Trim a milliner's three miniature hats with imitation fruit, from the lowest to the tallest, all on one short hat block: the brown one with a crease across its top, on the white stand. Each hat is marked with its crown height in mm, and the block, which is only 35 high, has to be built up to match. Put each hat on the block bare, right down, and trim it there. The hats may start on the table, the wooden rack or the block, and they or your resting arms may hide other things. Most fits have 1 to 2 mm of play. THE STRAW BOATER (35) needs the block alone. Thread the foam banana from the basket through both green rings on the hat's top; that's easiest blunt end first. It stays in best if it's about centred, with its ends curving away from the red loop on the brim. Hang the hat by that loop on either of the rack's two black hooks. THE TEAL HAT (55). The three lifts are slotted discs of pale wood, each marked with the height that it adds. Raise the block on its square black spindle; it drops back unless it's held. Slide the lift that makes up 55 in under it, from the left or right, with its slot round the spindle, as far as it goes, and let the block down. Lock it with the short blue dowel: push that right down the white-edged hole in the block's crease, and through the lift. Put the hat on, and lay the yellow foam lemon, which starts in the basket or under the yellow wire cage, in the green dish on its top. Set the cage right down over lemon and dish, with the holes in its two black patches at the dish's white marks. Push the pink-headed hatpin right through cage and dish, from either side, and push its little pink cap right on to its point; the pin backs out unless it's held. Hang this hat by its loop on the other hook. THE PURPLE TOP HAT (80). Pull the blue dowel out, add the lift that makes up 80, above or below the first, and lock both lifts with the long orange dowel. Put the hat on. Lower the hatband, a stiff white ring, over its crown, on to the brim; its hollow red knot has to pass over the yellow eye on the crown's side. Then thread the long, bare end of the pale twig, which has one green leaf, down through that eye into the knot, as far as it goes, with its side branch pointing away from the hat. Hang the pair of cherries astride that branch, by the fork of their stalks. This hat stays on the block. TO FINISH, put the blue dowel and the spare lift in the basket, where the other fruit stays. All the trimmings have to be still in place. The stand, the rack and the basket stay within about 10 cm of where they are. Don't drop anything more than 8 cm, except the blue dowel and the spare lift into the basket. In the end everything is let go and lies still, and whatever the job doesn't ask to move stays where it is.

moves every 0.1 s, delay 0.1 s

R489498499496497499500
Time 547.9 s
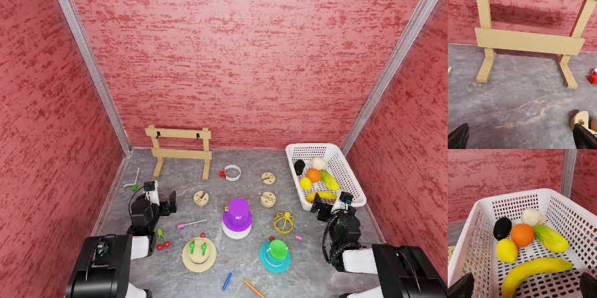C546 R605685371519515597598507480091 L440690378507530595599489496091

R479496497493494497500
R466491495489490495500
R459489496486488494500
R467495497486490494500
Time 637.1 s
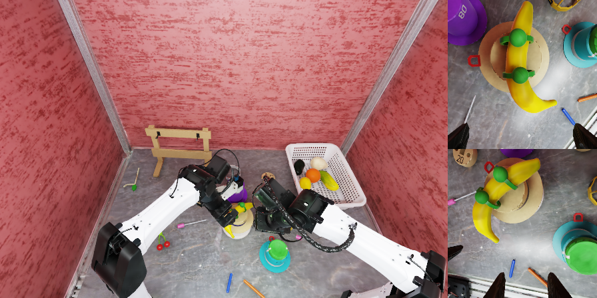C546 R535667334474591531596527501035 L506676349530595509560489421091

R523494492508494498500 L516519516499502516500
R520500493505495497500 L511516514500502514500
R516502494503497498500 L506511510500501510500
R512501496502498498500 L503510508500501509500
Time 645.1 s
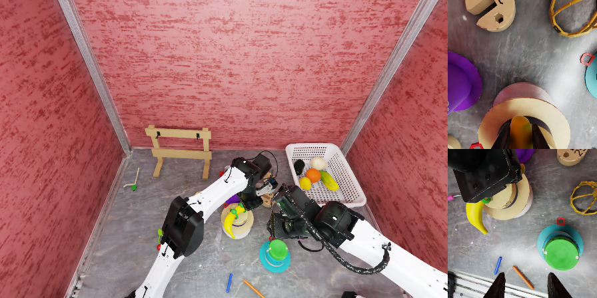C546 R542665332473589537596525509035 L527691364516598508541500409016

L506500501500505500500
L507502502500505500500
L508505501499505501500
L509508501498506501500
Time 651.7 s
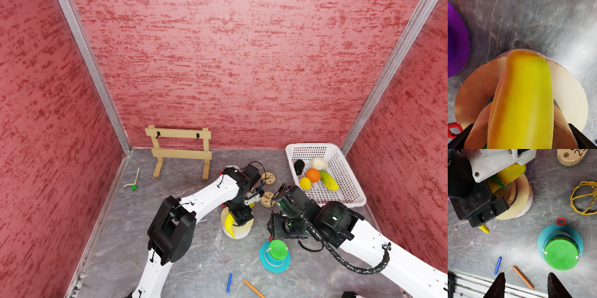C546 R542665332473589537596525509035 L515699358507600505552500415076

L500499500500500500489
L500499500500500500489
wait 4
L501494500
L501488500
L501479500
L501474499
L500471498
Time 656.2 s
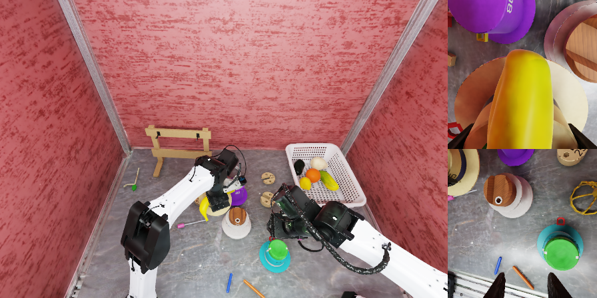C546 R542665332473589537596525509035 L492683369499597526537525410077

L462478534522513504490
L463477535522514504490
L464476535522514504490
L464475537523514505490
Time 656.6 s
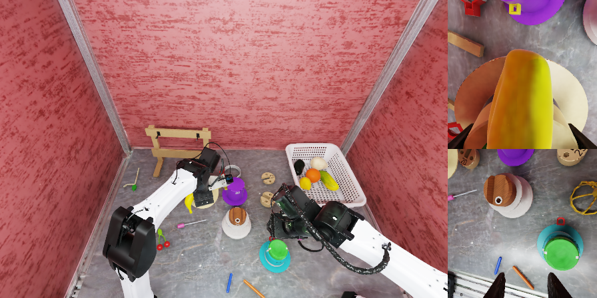C546 R542665332473589537596525509035 L479682376498592539526538411077

L464475537523514505490
L465475536523513505490
L465473536524514505490
L466471536524514504490
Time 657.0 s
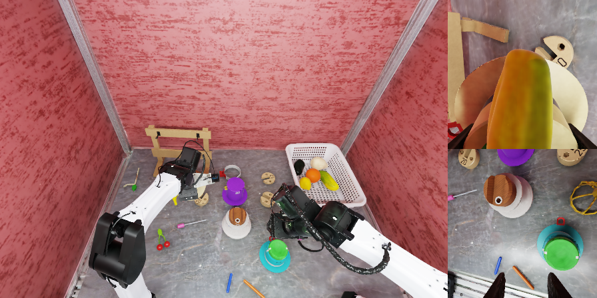C546 R542665332473589537596525509035 L465682384496584553513553417077

L469470536524515504490
L469468537525515504490
L470468536525516504490
L470468535525516504490
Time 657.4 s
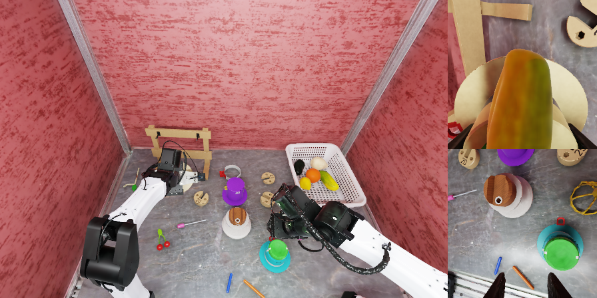C546 R542665332473589537596525509035 L454681391498577563504564423077

L469466535525516505490
L470465535526516505490
L471466535525516506490
L472471533524516506490
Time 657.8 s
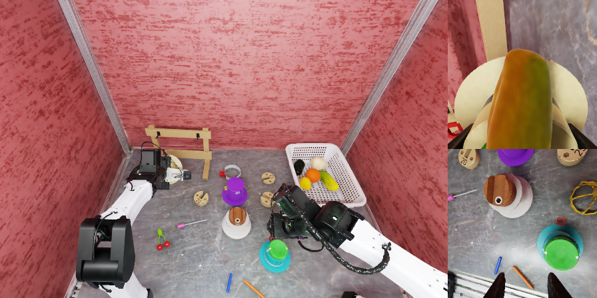C546 R542665332473589537596525509035 L441678399501566575494575434076

L475476531522516506490
L479479527519515505490
L486479522517513504490
L491479520515511504490
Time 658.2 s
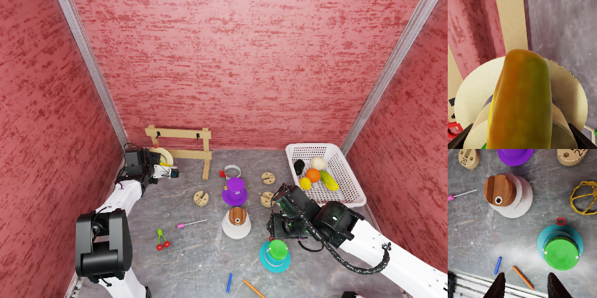C546 R542665332473589537596525509035 L430677406507555583484583447076

L493478519515510503490
L493479519514508503490
L493479517512506503490
L495479516511505502490
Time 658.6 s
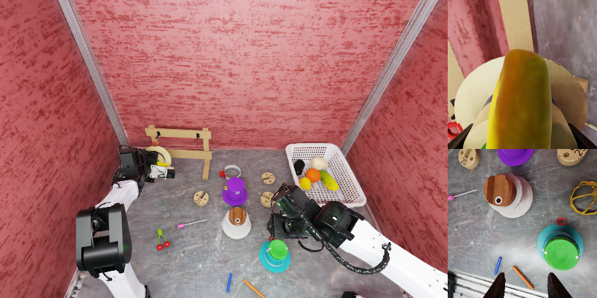C546 R542665332473589537596525509035 L429678408511551585481585451076

L498478517511505502490
L497478518511504502490
L496479518510503502490
L497478516510503502490
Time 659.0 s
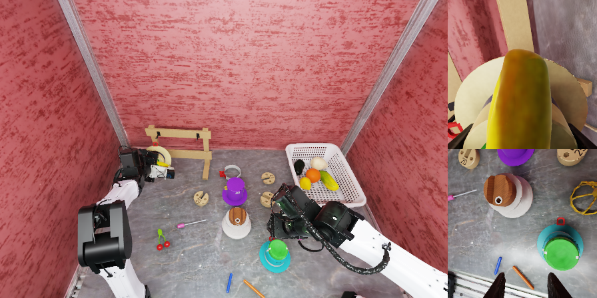C546 R542665332473589537596525509035 L429679410512550586479586453076

L497477514510503501490
L497475512510503501490
L498475512509503501490
L497476511509503501490
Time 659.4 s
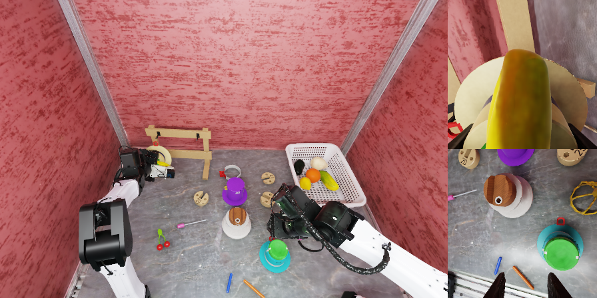C546 R542665332473589537596525509035 L429680411512550586479586454076

L497476511509502501490
L497480508507502501490
L498487505505501501490
L500493502
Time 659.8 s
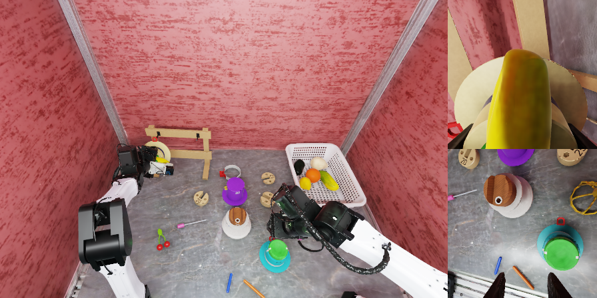C546 R542666332473589537596525509035 L428675414513544589478589459076

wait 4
L500502501
L500503502
L500504503
L500505504
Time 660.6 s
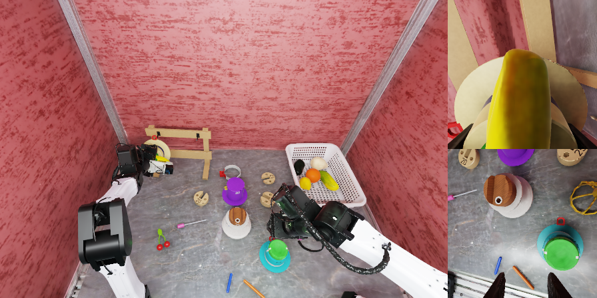C546 R542666332473589537596525509035 L428674414514543589477589461076

L500505505
L500505505
L500504505
L501503505
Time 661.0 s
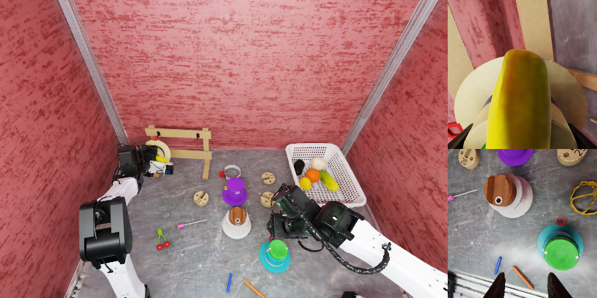C546 R542666332473589537596525509035 L428675415514543589477589460076

L501502505
L501500504
L500500503
L500500502
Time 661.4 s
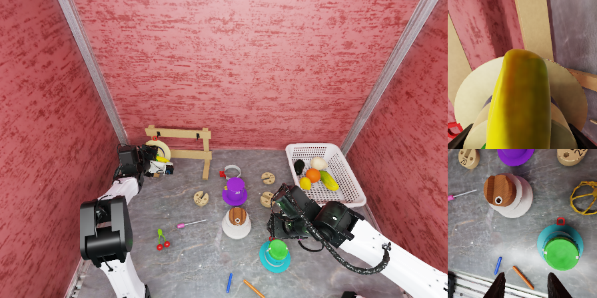C546 R542666332473589537596525509035 L427676416514543589477589461076

L501500502
L501501502
hold
hold
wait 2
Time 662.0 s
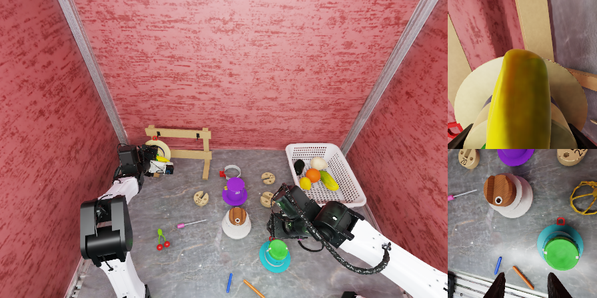C546 R542666332473589537596525509035 L427676416514543589477589461076

hold
hold
hold
hold
hold
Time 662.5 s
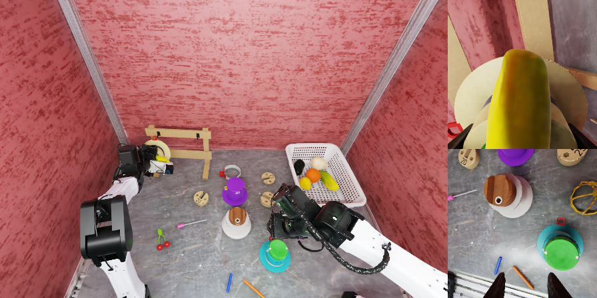C546 R542666332473589537596525509035 L427676416513543589477589461076

L500500501
L501501502
L501502502
L501503502500499500490
L502504503
L502503503
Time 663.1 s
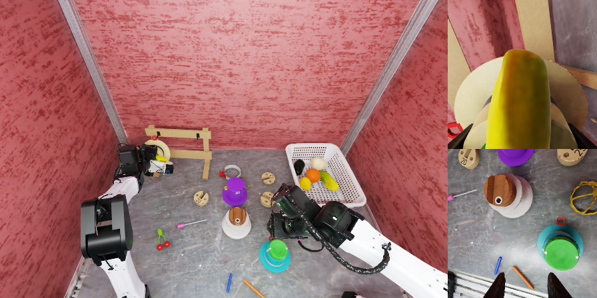C546 R542666332473589537596525509035 L427676417512543590477589461076

L503503503
L503504504
L504505504
L504506504
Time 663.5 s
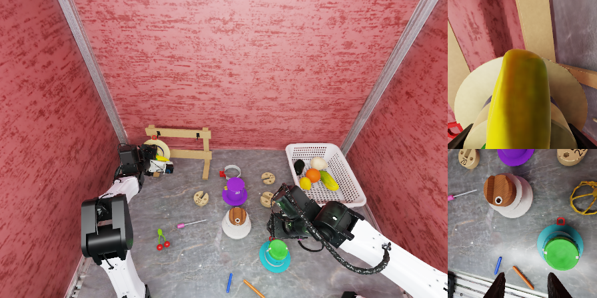C546 R542666332473589537596525509035 L426676418512542590477589461076

L504507503
L504508503
L504509503499500500490
L504509503
